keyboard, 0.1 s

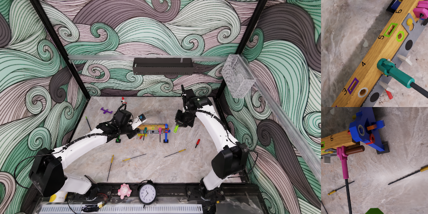R 106 663 438, -32 93 15, 89 35 -28, 13. L -134 723 454, 41 74 53, 55 26 -79, 38. Camera 896, 1 76 65, 100 -1 0

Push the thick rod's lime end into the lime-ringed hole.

R> a10 w7 i3 q3 x13 L> a8 f8 i1 e3 l1
